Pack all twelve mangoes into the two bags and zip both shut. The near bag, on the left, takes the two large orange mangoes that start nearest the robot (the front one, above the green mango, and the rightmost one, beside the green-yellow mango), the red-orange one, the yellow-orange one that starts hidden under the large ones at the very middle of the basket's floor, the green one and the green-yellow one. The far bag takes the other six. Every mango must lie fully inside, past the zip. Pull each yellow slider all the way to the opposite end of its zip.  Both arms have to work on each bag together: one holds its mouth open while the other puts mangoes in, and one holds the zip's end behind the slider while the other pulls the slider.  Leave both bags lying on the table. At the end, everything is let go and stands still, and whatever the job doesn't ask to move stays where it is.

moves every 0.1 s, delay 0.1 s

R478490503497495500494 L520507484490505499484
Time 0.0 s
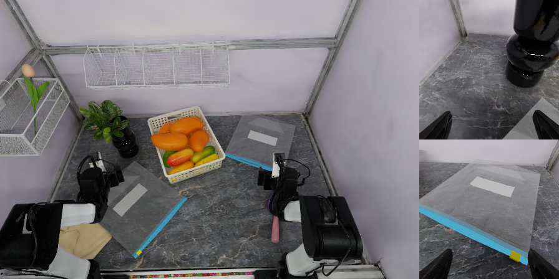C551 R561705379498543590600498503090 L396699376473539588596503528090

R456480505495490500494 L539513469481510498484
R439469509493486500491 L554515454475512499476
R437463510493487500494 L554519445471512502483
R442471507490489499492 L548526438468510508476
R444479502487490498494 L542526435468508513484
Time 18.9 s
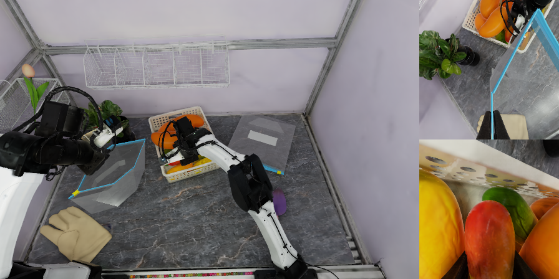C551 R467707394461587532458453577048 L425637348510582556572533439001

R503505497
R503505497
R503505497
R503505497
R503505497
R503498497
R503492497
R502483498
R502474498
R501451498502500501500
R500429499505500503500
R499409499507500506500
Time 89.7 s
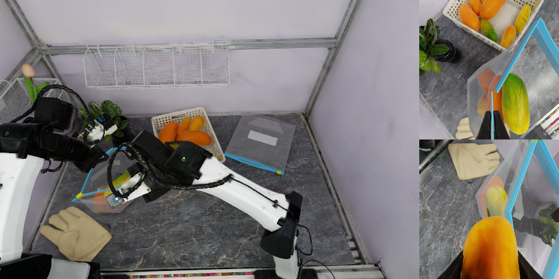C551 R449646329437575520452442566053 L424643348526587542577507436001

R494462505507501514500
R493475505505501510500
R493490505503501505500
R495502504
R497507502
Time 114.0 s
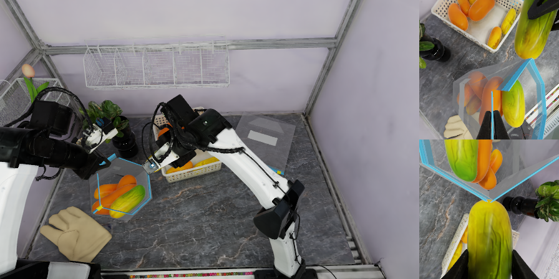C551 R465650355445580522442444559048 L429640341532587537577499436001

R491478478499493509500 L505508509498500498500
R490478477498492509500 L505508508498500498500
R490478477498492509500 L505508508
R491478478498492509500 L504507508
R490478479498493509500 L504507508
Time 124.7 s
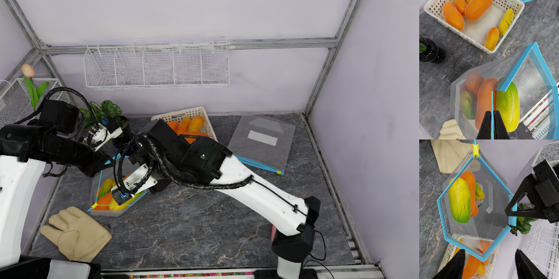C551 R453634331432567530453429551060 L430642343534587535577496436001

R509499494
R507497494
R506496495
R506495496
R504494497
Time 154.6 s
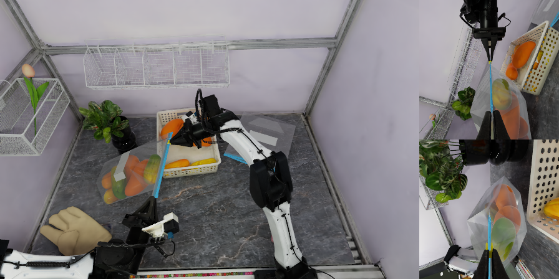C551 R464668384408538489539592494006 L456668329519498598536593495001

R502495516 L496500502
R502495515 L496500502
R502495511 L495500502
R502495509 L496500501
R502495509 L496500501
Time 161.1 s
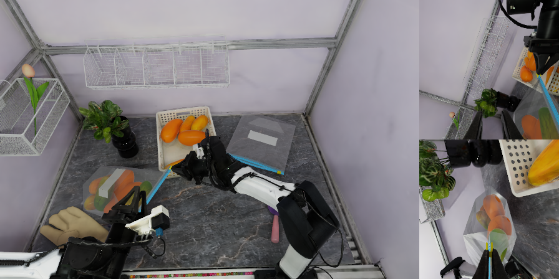C551 R467678356412541524536590477006 L454641322517498599537593495020

R501516492506514506494
R502513495505512505494
R503517495505511506494
R503517498507511507494
R506527497507510507494
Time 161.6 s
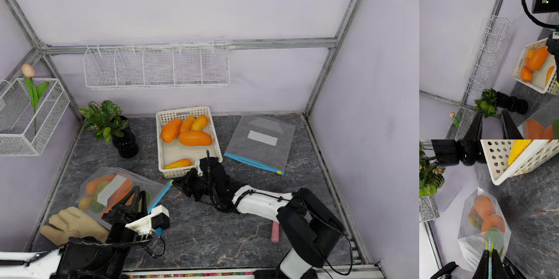C551 R468687349413539532533592477006 L454641322517498599537593495020

R507531499506509507494
R505529505506507508494
R504530507506506507494
R503524507506505507494
R502518507507505507494
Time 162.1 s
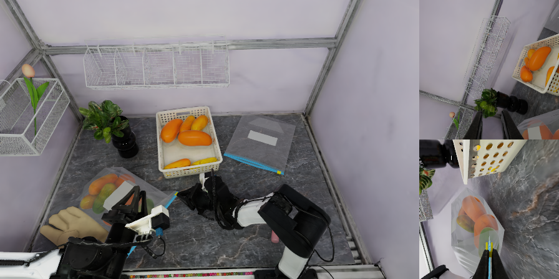C551 R470701346413536535529593478006 L454641322517498599537593495020

R502509507506505506519
R504508506504505504519
R505506505502505502515
R505506505501504501500
R505509504501504500500
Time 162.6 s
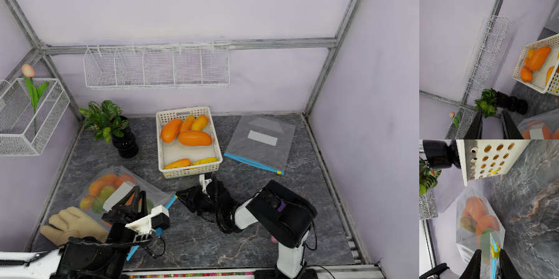C551 R469701347412529537524595482024 L454641322517498598537593495020

R505509503501504500500
R510507499500503500500
R514502497
R514495496
R509490499
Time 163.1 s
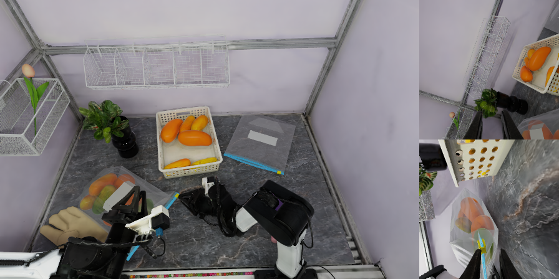C551 R472706345413532538526594479024 L454641322517498598537593495020

R507485501503501503500
R507486500503500502500
R509489498
R510489498
R509490497
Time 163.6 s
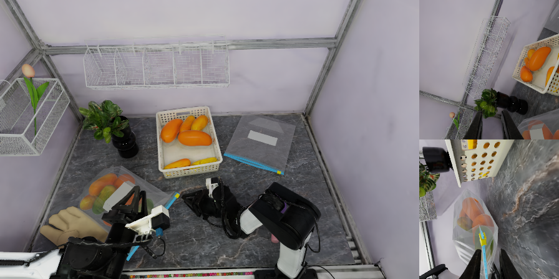C551 R475703345414530540524595480024 L454641322517498598537593495020

R508492497
R505493498
R503494499
R501494499
R501495499
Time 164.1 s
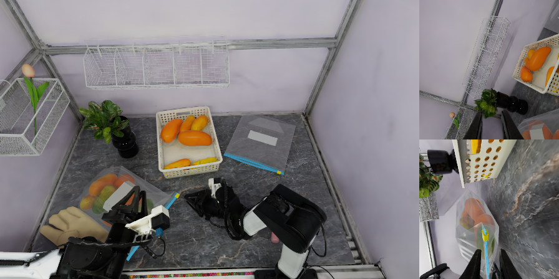C551 R477702344414530541524595480024 L454641322517498598537593495020

R501495499
R501495499
R501496499
R501498499
hold
R501502499
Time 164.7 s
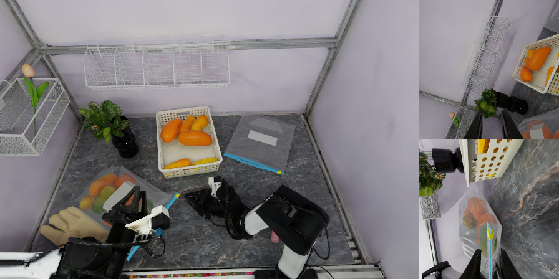C551 R477701344413529540523596482024 L454641322517498598537593495020

hold
hold
hold
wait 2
R511486520504503490505
R522472539507506478505
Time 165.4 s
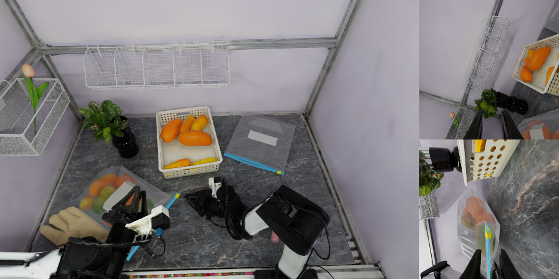C551 R478702345414532540526595482026 L454641322517498598537593495020

R529462556510506469507
R532468558510503462505
R538498550503501454507
R542521543496500449505
R542529539493497448500
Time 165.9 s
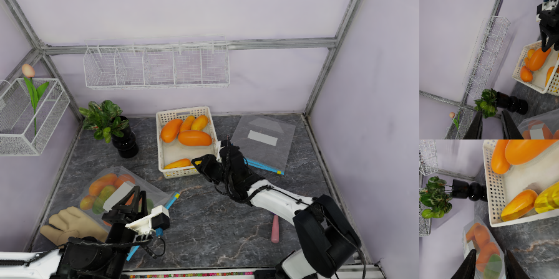C551 R488678371431547555555583498037 L454641322517498598537593495020

R541530537493495449500
R541531532492492450500
R540531529491490451500
R537534525489487453500
R535537522487486454500
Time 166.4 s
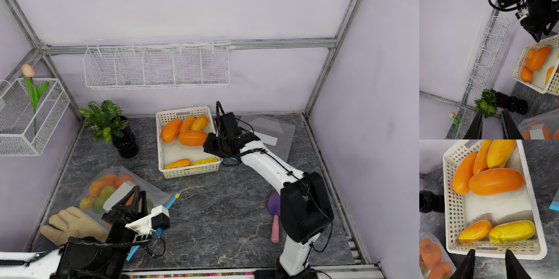C551 R499681390461578550590543503038 L454641322517498598537593495020

R531543516485484457500
R528547512483484459500
R522550506486488470500
R517551503489493479500
R514544499492497487500
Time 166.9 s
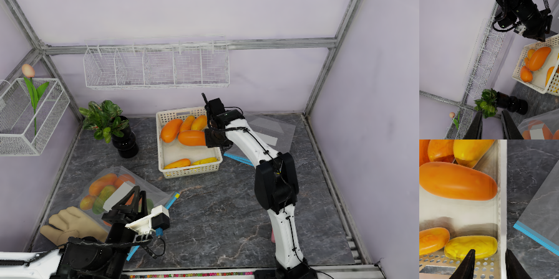C551 R505695398487593535598507518038 L454641322517498598537593495020

R509535503495499492500
R507527502497500494495
R505522502497501495495
R504519501498501496493
R504516502498502496493
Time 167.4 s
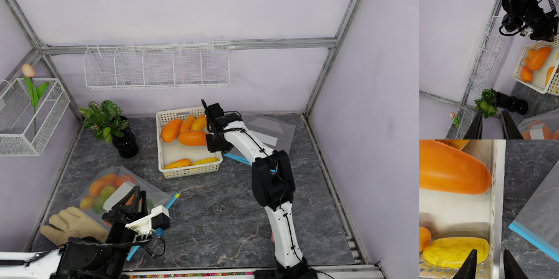C551 R506699399490594533598503520031 L454641322517498598537593495020

R503516501498502496493
R504516501497502496493
R503514501498501497493
R501508500499501498493
R500500501500501499493
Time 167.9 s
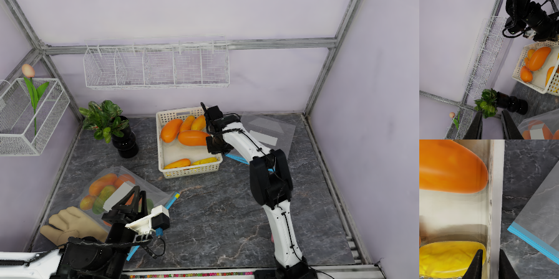C551 R507704399494595531598500519018 L454641322517498598537593495020

R500497500500501500493
R499497500500500501493
R498497500500500501495
R498498500500500501495
R498498500500500501495
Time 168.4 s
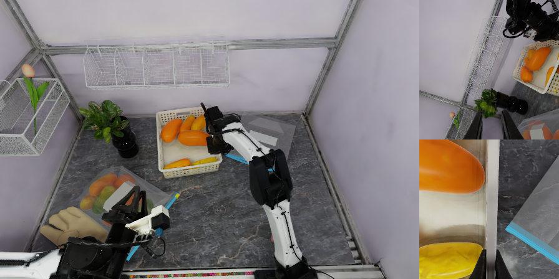C551 R508704399495595531598500517011 L454641322517498598537593495020

R498498500500499501495
R498499501500496500506
R499500503500494500500
R499500504500492499500
R500501504500490499500
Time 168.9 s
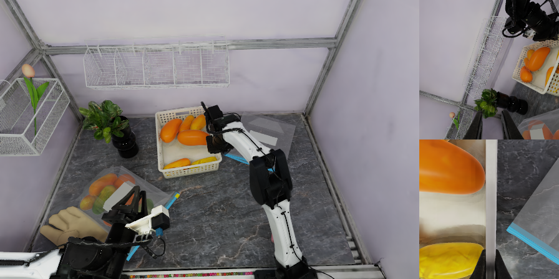C551 R507703400493595531598501519010 L454641322517498598537593495020

R500501504500489499500
R501501503499489499500
R500502503499488499500
R501503503499488498500
R501503501499488498500
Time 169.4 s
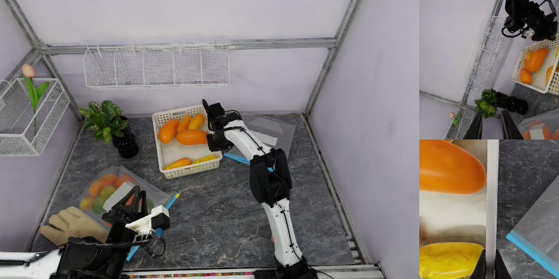C551 R507703403489594531596502527010 L454641322517498598537593495020

R501503501499488498500
R501503499499490498500
R501503498499492498500
R501503497499493498522
R501503497499494498522
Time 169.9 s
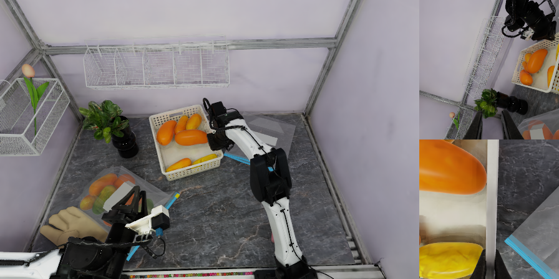C551 R507703404487594531594502534018 L454641322517498598537593495020

R501503497499496498513
R501503498
R501503498
R500502498
R502491495
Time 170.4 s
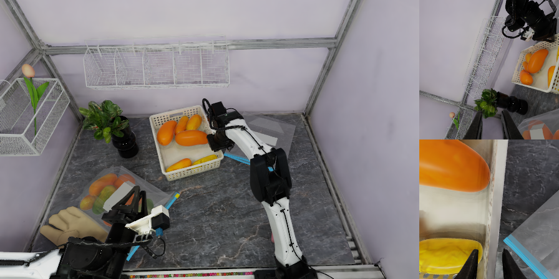C551 R507703403487595530593500538031 L454641322517498598537593495020

R503481492
R504470490
R504460489
R503463492
R502468494503501502500
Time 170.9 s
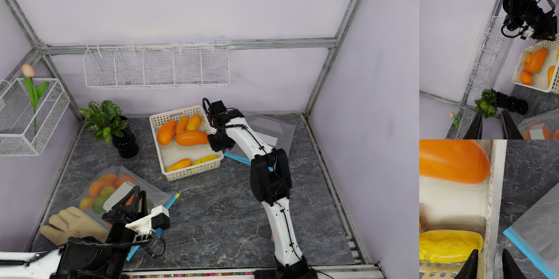C551 R509700400489596526593500538031 L454641322517498598537593495020

R501473497503501502500
R500477498503501502500
R500478499504501502500
R500480499504501502500
R500482499503501502500
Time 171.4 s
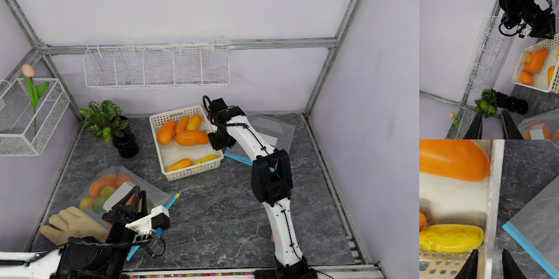C551 R509696400489596527593500538031 L454641322517498598537593495020

R500487499
R500495500
hold
R500502500
hold
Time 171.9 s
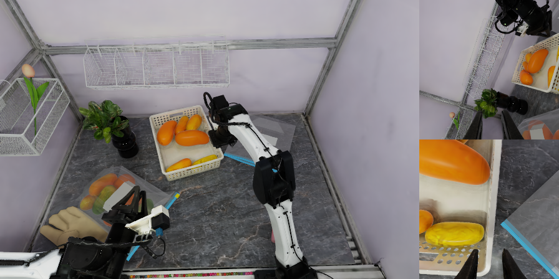C551 R509693399488595529593501537031 L454641322517498598537593495020

hold
hold
hold
R500502501
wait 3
R512495493507490498500 L501512525497503495520
R524489485514481496500 L503523549493505491520
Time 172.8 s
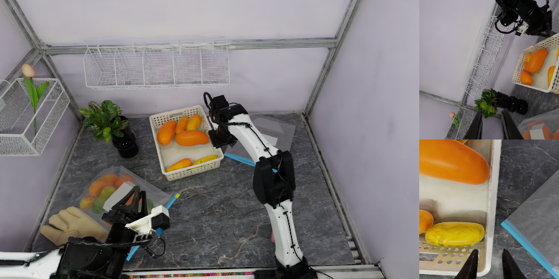C551 R509693399488595529592500538031 L454641323518498598538592495029

R535484478521474494500 L504534567485507486530
R536472486528470494500 L515541568478513483520
R532472494533469492496 L525544563471515479523
R528482496533468489496 L527545559466513475514
R527494493531468486500 L524540552464509472507
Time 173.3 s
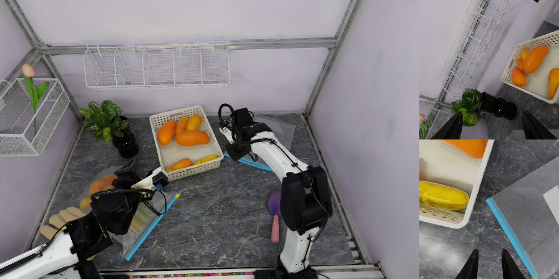C551 R526689386485587547576480561028 L452654353517518597553581476071

R528499493530469483500 L518538547464504471500
R528500493531470481500 L513531540465498470500
R527500493532471480500 L511531538465494471500
R526502492532473478500 L508533535464491472500
R526505492532474476500 L504535533464488473500
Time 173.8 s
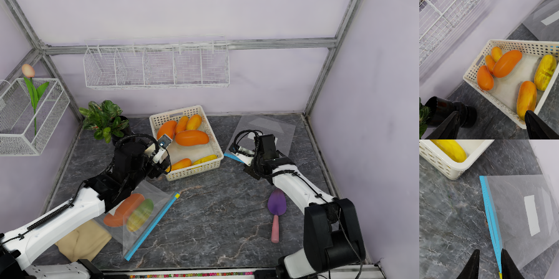C551 R541695377485574565547447571028 L457664374525548584577543452072

R515499499525480482500 L502534530465486473500
R504491507518486489500 L501533528465485473500
R496484512513491495500 L500526515474488481500
R495487509509494498500 L499519503483492488500
R496493504506496499500 L498514493490496494500
